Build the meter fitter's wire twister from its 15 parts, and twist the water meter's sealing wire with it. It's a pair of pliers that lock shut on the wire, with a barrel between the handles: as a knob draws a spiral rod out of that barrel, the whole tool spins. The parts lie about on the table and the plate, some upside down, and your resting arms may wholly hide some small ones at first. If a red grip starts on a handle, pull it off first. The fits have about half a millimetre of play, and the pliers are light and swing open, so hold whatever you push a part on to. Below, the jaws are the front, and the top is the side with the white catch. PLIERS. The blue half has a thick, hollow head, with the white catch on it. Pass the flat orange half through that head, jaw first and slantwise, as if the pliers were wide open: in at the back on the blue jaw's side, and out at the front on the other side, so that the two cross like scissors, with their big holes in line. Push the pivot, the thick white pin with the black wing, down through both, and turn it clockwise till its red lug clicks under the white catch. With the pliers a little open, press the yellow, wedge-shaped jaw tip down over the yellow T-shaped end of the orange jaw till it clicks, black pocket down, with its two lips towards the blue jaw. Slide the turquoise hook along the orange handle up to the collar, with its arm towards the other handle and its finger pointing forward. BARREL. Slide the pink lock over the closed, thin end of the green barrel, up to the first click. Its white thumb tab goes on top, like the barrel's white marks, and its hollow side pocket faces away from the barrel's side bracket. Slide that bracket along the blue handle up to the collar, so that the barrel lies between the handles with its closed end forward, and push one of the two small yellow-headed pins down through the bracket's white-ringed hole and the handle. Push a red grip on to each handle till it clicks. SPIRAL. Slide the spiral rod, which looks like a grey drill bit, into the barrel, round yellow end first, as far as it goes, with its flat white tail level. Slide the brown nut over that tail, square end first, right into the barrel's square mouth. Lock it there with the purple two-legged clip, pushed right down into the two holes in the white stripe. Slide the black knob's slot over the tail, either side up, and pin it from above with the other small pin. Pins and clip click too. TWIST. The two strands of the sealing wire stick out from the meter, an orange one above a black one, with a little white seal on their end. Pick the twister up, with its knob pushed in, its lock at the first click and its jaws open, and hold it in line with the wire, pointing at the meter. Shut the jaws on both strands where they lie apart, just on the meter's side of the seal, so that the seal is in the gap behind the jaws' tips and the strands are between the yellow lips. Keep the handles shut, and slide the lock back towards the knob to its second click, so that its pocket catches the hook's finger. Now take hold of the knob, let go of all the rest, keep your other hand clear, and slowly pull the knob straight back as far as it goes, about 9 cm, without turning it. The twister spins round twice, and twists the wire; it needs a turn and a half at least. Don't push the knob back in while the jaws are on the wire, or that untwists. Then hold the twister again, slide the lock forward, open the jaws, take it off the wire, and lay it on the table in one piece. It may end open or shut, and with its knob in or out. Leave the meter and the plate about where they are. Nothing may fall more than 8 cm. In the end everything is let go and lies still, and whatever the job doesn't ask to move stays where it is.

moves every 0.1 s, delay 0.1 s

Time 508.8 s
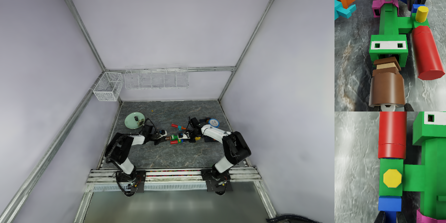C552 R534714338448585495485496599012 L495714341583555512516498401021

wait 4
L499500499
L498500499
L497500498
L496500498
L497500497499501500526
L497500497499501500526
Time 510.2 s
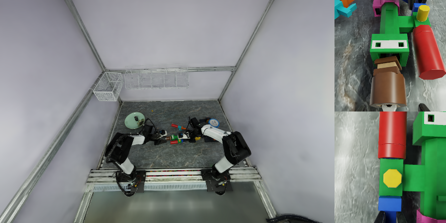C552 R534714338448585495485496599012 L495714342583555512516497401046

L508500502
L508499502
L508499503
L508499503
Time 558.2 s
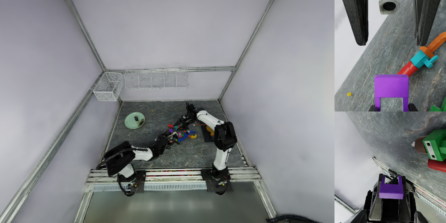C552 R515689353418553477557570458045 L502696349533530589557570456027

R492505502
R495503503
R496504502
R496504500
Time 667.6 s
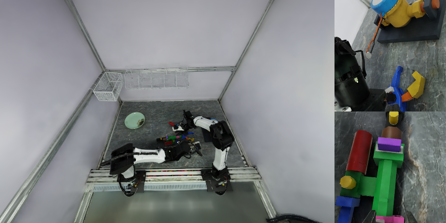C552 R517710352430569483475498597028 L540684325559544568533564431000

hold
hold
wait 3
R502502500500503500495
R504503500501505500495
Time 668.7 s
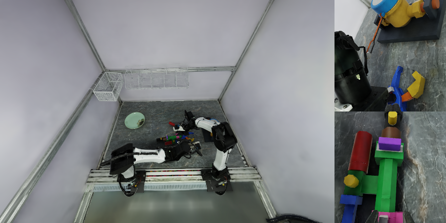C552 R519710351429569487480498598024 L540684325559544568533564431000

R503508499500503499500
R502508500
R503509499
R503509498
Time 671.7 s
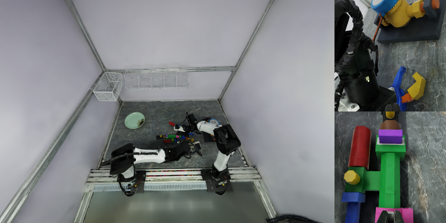C552 R520712353427569499501502600008 L540684325559544568533564431000

R498498513504512499492
R498498511504508500492
R499498510504505500492
R499498510504504499492
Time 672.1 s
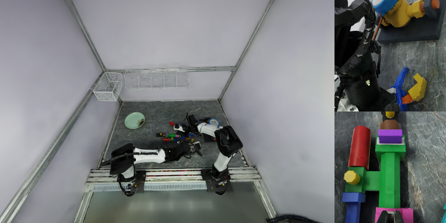C552 R520712354428569505509502600008 L540684325559544568533564431000

R499498509504503499492
R499498508504502499492
R499498507504502499492
R500498506504501500492
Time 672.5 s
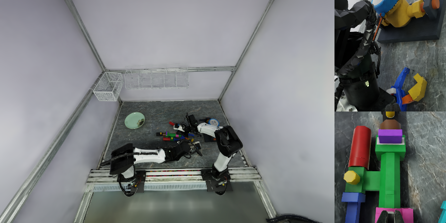C552 R520712355428569507511501599008 L540684325559544568533564431000

R500498504503500500492
R500498503
R499498502
R499498502
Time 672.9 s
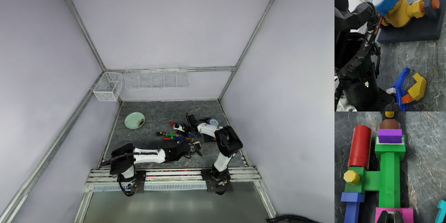C552 R520712355428569509511499599008 L540684325559544568533564431000

R499498502
R500498502
R499498502
R499498501
R499498501
R499499501
R499498501
R499498501
R499495500500500500492
R499491498498500500492
R497482497498499499492
R495473494
R492468490499492501492
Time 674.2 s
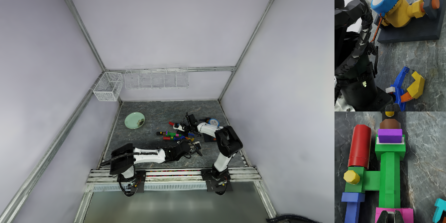C552 R520711356431572509511499599008 L540684325559544568533564431000

R489464485499486504492
R487465483500479506492
R486466479500475508492
R484467476498472510492
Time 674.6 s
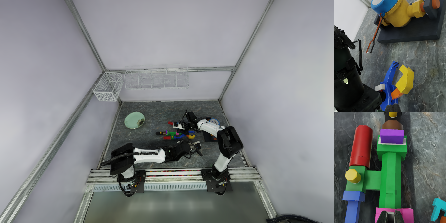C552 R520704356434575504499494600008 L540684325559544568533564431000

R482471473496471511492
R485472470494470511492
R488470468493470512492
R491466468492470512492
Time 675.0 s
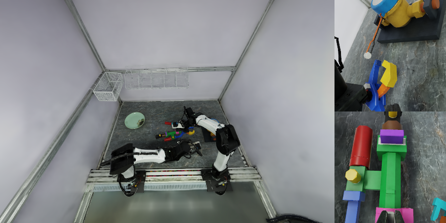C552 R518699354435576490474491596008 L540684325559544568533564431000

R493463469491472513492
R494466473491478513492
R493470476490483512492
R492477477488490511492
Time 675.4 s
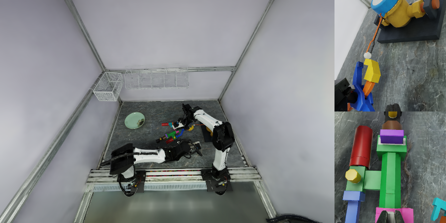C552 R517693353438575478452486586008 L540684325559544568533564431000

R492481479487494511492
R492484479486497510492
R491484481486499510492
R490484483486500510492
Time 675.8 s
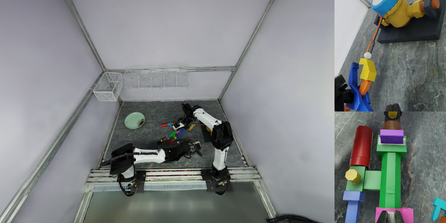C552 R518692351439575475447486584008 L540684325559544568533564431000

R489483484487500511492
R490484485487500510492
R491485487489501510492
R492487490491501509492
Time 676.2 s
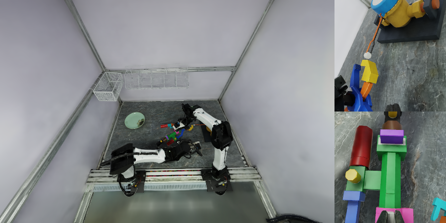C552 R517691349437572470447489584008 L540684325559544568533564431000

R493489493494501507492
R494492495496501506492
R496494497497501504492
R497496499498501503492
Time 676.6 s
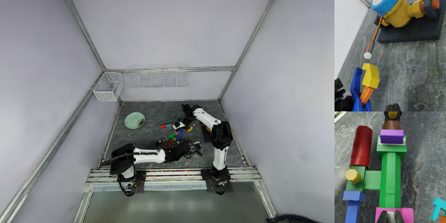C552 R515689348434567467448490585008 L540684325559544568533564431000

R499498499
hold
hold
hold
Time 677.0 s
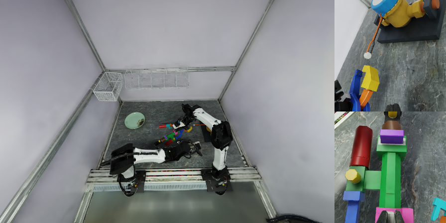C552 R515688347432566467449491585008 L540684325559544568533564431000

hold
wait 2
R504501501
R507501502500500499492
R512501504500501498492
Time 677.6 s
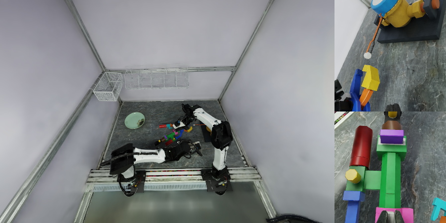C552 R516688348432566467450491586008 L540684325559544568533564431000

R516500505
R518500504
R518500503500499498492
R512501501
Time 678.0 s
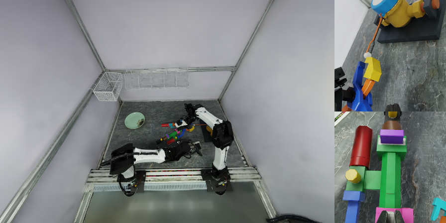C552 R521688350431565468452492587008 L540684325559544568533564431000

R511501500501498498492
R510501499501498498492
R512501499501498498492
R513501500501498498492
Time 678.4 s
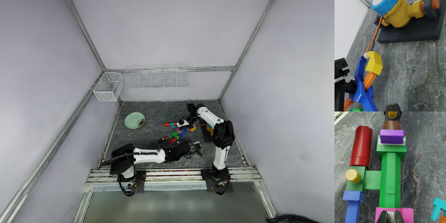C552 R523688351431565469452492588008 L540684325559544568533564431000

R512502499501498498492
R511502499500498497492
R509502498500498497492
R508502498500498497492
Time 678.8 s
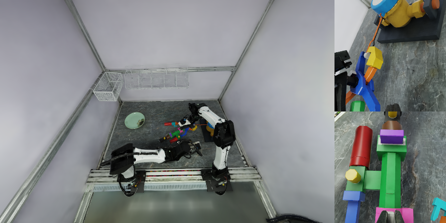C552 R526688351431565469453491588008 L540684325559544568533564431000

R507502499500498497492
R505502498500498497492
R504502498500498497492
R504502498500498497492
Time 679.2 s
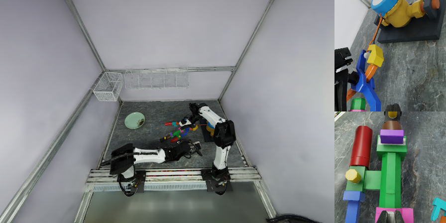C552 R527688352430565470453491588008 L540684325559544568533564431000

R504502498500498497492
R504502498500498497492
R503502500500498497492
R502503501500499497492
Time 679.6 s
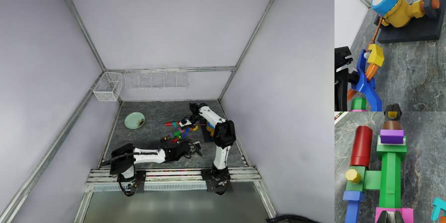C552 R527687351431566468452491587008 L540684325559544568533564431000

R502504501
R501505500
R501503499
R500502499
